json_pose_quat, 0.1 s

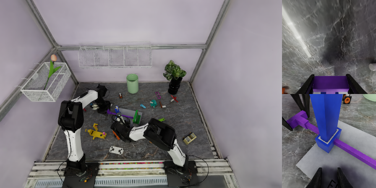R 303 90 25, 77 28 -57, 34 -94 -1, 29. L 388 204 34, -5 -17 -98, 97 -25 -1, 50. Camera -117 -55 878, 63 -1 -77, -2 -100 0
{"right": {"position": [0.303, 0.090, 0.025], "rotation": [0.083, -0.873, -0.152, -0.456], "gripper": 0.029}, "left": {"position": [0.388, 0.204, 0.034], "rotation": [0.052, 0.788, 0.610, -0.071], "gripper": 0.050}}

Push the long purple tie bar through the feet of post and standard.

{"right": {"position": [0.299, 0.083, 0.012], "rotation": [0.071, -0.880, -0.162, -0.441], "gripper": 0.027}, "left": {"position": [0.389, 0.200, 0.034], "rotation": [0.056, 0.789, 0.607, -0.073], "gripper": 0.046}}
